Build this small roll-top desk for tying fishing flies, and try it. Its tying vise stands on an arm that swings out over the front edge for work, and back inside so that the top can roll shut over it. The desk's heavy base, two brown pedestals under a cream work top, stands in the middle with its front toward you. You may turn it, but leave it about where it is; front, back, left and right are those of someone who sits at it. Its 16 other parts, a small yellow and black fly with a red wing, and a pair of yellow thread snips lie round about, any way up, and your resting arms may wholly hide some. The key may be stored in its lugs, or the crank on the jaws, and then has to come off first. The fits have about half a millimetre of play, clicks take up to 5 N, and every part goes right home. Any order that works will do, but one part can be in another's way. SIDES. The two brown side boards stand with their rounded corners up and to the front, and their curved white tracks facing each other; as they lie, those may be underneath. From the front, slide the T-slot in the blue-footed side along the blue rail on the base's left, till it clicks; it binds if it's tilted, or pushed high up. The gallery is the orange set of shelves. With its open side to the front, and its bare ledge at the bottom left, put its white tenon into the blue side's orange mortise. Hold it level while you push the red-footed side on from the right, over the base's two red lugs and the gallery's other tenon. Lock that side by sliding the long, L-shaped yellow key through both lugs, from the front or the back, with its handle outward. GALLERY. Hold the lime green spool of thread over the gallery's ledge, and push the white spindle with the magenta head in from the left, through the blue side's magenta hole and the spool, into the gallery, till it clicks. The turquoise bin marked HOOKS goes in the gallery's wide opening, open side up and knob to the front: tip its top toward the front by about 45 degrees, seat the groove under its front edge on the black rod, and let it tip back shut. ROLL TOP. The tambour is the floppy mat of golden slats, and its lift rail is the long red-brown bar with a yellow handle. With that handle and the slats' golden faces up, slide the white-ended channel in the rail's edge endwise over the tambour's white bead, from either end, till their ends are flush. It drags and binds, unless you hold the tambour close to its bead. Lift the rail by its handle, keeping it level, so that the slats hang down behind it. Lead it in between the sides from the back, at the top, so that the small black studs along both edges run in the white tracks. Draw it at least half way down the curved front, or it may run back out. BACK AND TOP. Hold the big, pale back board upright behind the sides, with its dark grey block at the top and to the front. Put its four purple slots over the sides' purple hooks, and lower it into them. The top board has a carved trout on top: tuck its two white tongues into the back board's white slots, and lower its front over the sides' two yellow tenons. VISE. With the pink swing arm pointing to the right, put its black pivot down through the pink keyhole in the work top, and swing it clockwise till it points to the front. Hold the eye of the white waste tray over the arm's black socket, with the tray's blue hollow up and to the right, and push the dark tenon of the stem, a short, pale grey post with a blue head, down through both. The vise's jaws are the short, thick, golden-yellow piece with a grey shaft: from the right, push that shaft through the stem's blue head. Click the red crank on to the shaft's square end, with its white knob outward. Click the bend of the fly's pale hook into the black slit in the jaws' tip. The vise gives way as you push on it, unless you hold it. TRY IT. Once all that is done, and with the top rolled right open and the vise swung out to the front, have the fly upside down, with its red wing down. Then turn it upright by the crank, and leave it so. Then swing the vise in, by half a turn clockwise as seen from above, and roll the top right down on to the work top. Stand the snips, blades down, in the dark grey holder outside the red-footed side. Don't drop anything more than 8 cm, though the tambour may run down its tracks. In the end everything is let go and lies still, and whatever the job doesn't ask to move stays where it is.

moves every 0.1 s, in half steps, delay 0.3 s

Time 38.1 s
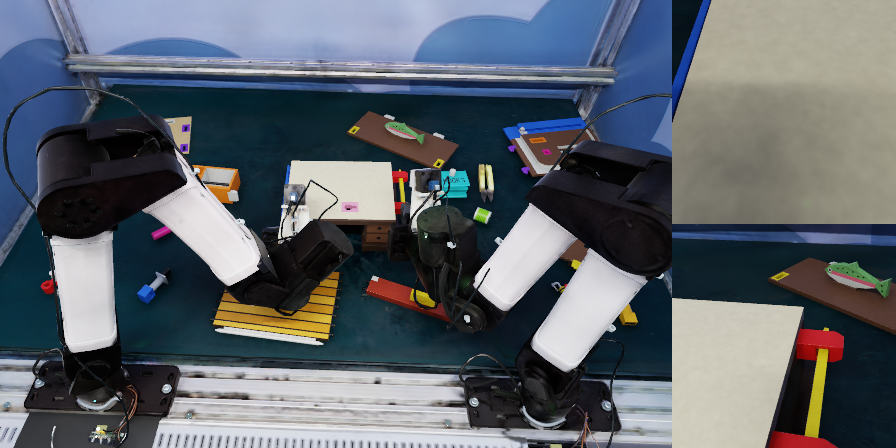C548 R534650396478524595598505521000 L489663394500538593600502500068

R508534491487500488500
R505522494491500492500
R504514496494500495500
R503508497
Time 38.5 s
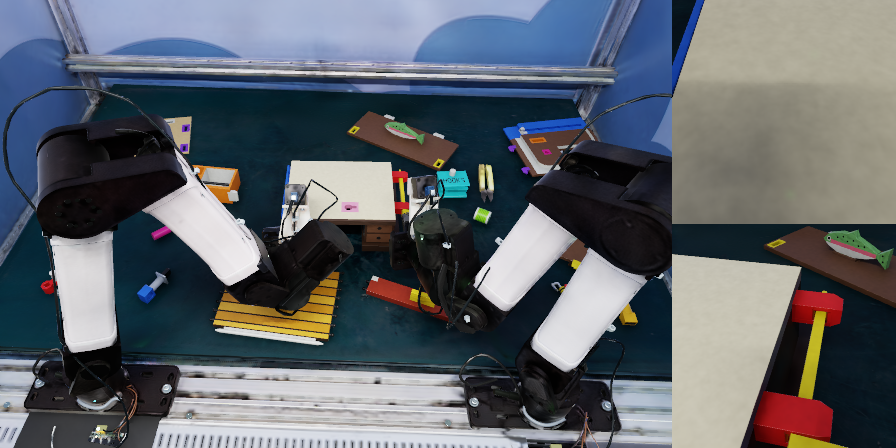C548 R535655395479531593598501521000 L490663394500538592600502499068

hold
hold
R499494501
R499494501
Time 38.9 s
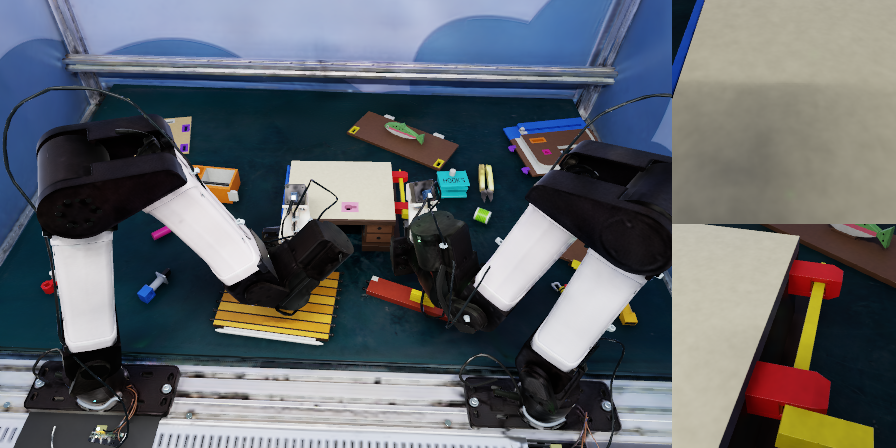C548 R536658394481536591598498521000 L490663394500538592600502499068

R499494501
R499496501
R499496501
R499496501
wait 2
R505484486 L499490477
R510472471501500499500 L499480456
R511448470497500492500 L493472439
R510442477492498482500 L489464428
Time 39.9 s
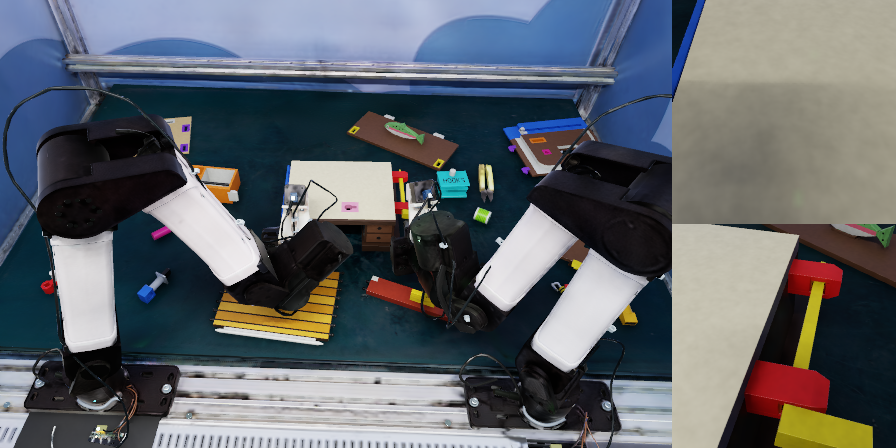C548 R536657394480535592598499521000 L489664394500538592600502499068

R511454485486500474500 L480468439
R507474495481496464500 L457476440499486501500
R506498500475494456500 L437478438493480502500
R506504503475490453500 L430472434492476500500
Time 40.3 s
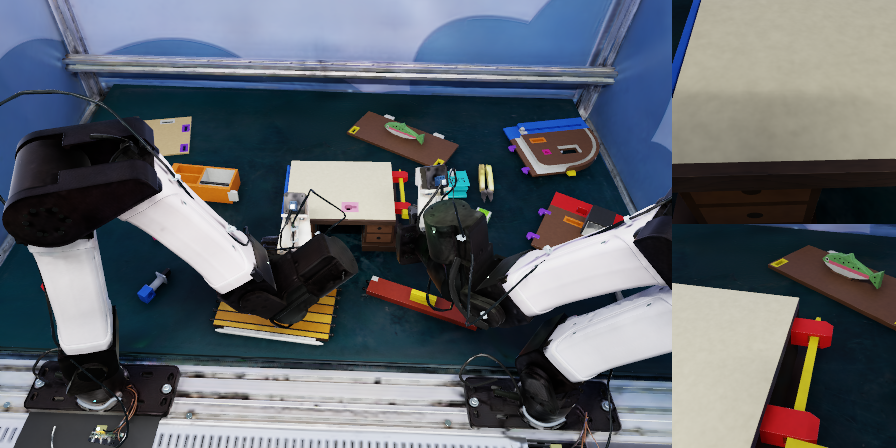C548 R536643391478529593597503523000 L491660385503539592600501497068

R500500508476486454500 L417470460490468496500
R498496511478482453500 L402474487487460494500
R495500509481484461500 L411482500490464496500
R493510510481482461500 L412490514486464495500
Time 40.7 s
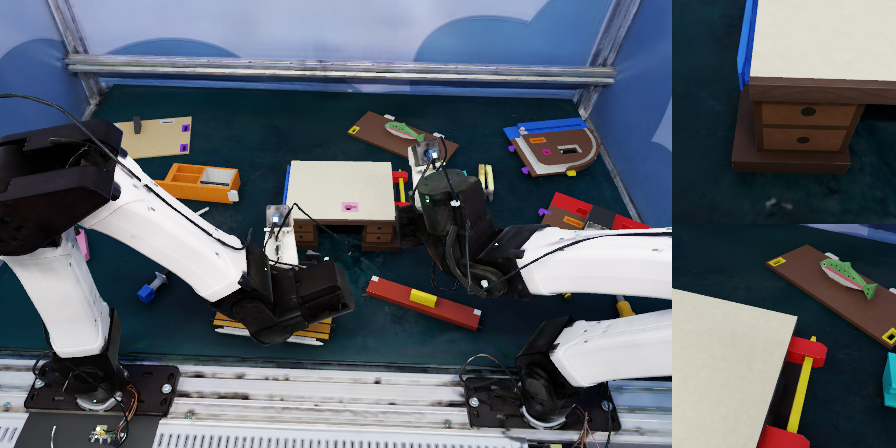C548 R536638392480539590596490526000 L484658375497544590600498504068

R495516512478480461500 L415498520481464494500
R495514512481482467500 L429498519483470492500
R494508513483480468500 L426502519481472494500
R494510513481476467500 L423508519480472493500
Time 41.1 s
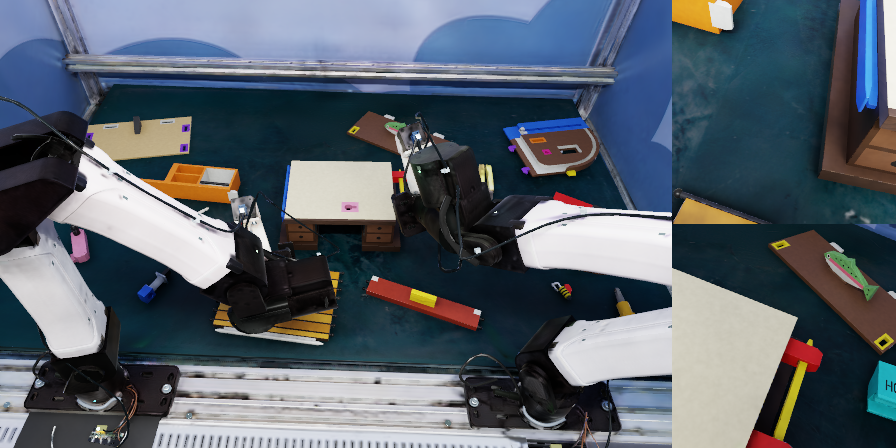C548 R535636394482548586592478532000 L472657377483549586597495522068

R494510513483480471500 L431508516481474494500
R494510513481478470500 L431506516481474494500
R495512512479474470500 L429508516480472493500
R498512511482478473500 L437506513480478495500
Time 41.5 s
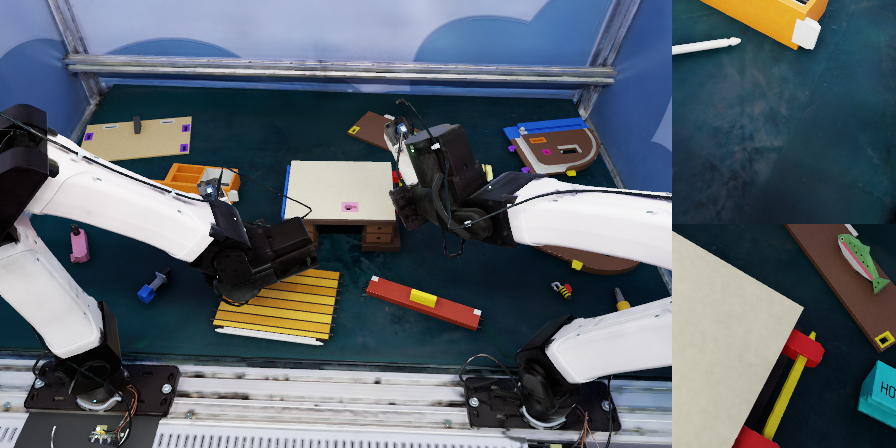C548 R535637397483557580586469541000 L460657382471556578591490541068

R499512510480476474500 L432506509480476493500
R499514507477472471500 L430508506478474491500
R499512507480476477500 L442506502481480494500
R500510506478472477500 L435504498480476493500
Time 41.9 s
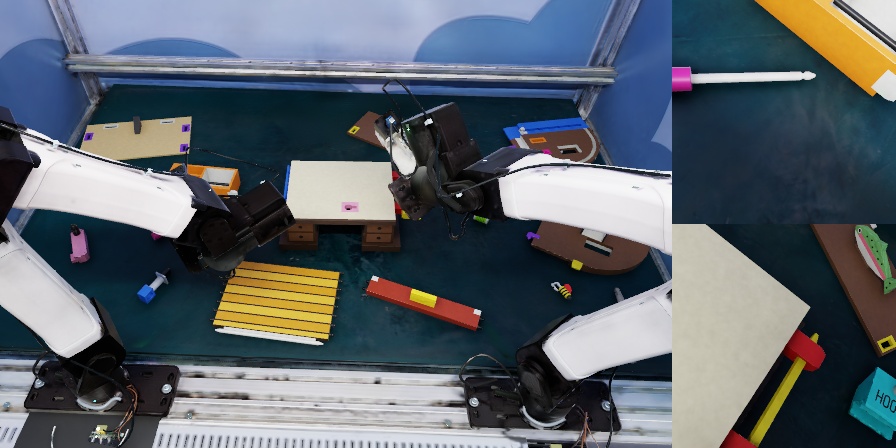C548 R535638400483566574577462551000 L449658387462564567580487558068

R503512503475470474500 L433504496480474490500
R501508501479474478500 L445500496484480491500
R501506499476472479500 L444496493484476488500
R504508496472468477500 L443494492484474485500
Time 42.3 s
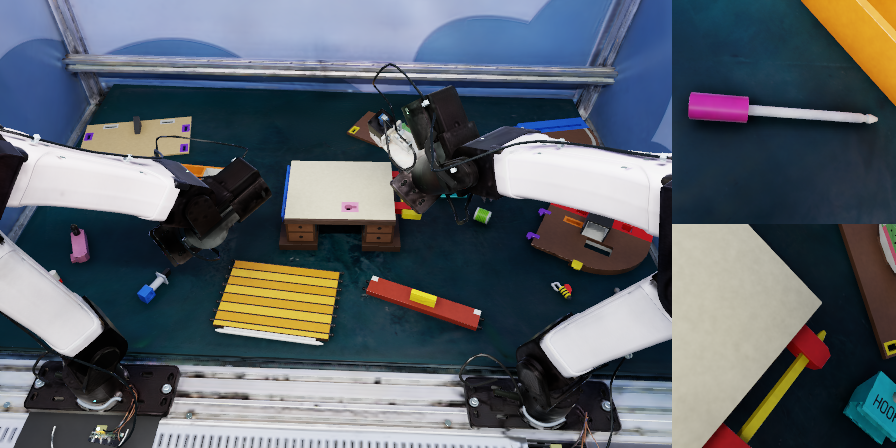C548 R536639402484574566568460562000 L437659389455571555568487572068

R510504498468464479500 L424492488481464483500
R512500495465460479500 L423488487482462481500
R513498485462456482500 L431484481483464480500
R512496478461454484500 L435484476485464478500
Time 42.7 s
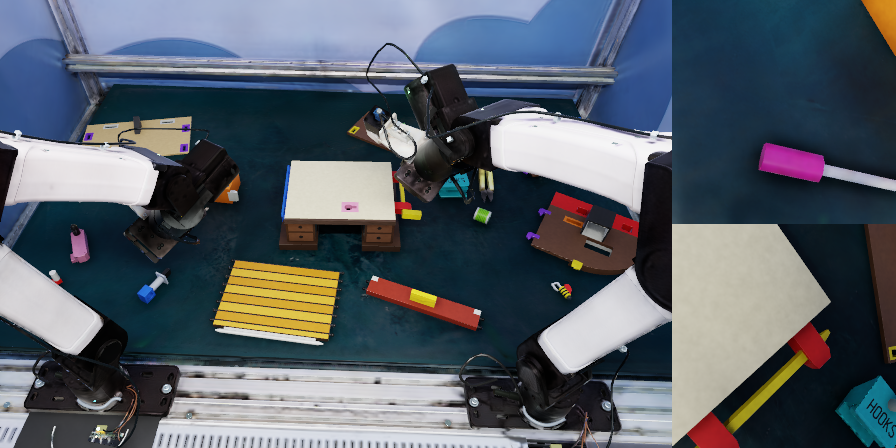C548 R536638404483580558559461571000 L427660388452576543554487583068

R514494470460452488500 L438484471486462477500
R515492462457452491500 L440482468486462477500
R516490455456450495500 L446482467486462477500
R515488451457450499500 L449480467489460476500
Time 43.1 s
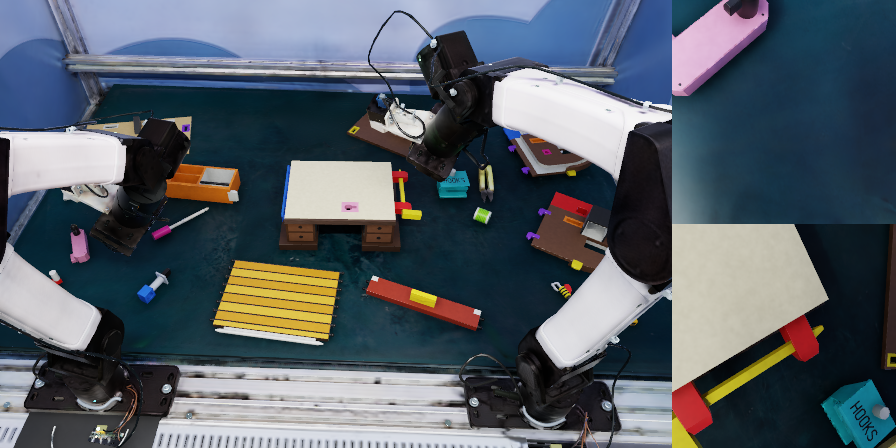C548 R539635406481588545544467584000 L413660386450583526530488595068

R514498445456450504500 L455482470489460476500
R513504441457450509500 L459484468486458477500
R510536441458454513500 L468488473486456474500
R507560442463458515500 L472488477487456475500
